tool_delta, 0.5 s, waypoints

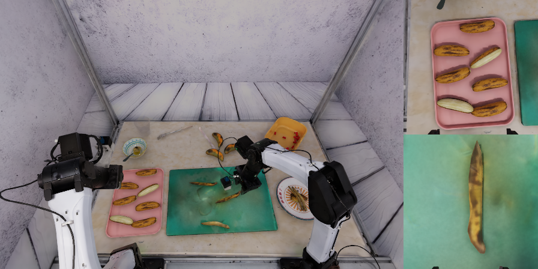R 154 797 413, -23 97 -10, -37 1 93, 39. L -285 583 340, 0 87 50, 100 0 0, 45. Camera 888, -1 75 66, 100 1 0

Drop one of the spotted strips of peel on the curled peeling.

R529505551500500499501 L500500500500500500501
